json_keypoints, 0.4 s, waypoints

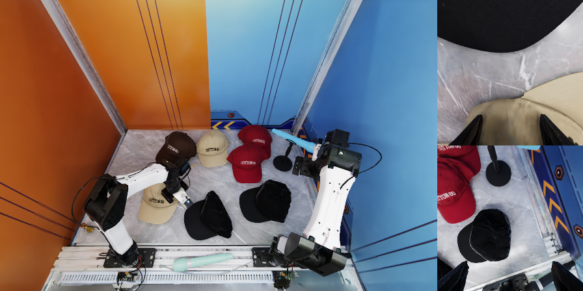R 228 -410 298, 38 -14 -91, -34 -94 0, 90. L 257 140 44, -1 1 -100, -72 70 1, 65. Camera -134 -64 891, 65 0 -76, 0 -100 0
{"right": {"points": [182.4, -392.7, 408.0, 247.4, -357.7, 298.4, 209.5, -461.4, 298.4]}, "left": {"points": [257.3, 139.3, 163.5, 226.0, 170.0, 44.0, 287.3, 110.6, 43.1]}}

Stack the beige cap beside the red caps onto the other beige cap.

{"right": {"points": [182.3, -392.8, 407.9, 247.2, -357.7, 298.4, 209.5, -461.4, 298.4]}, "left": {"points": [243.2, 135.7, 207.2, 210.3, 166.9, 88.1, 272.8, 108.5, 86.3]}}
